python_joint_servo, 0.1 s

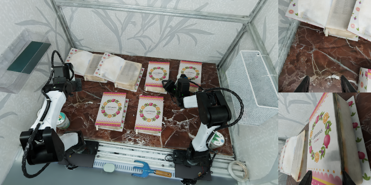R joints 13 105 41 37 -16 52, 433 -151 81, 75 48 -45, -8 -61 -79, 44. L joints 13 63 49 -35 -2 0, 300 370 183, 64 15 -76, 22 -98 0, 45. Camera -183 -19 918, 54 3 -84, 9 -100 2
right.servo_j([0.230, 1.838, 0.720, 0.648, -0.286, 0.914])
right.gripper.move(0.044)
left.servo_j([0.219, 1.093, 0.851, -0.607, -0.030, -0.005])
left.gripper.move(0.045)

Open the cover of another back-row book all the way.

right.servo_j([0.221, 1.834, 0.697, 0.694, -0.322, 0.909])
left.gripper.move(0.044)
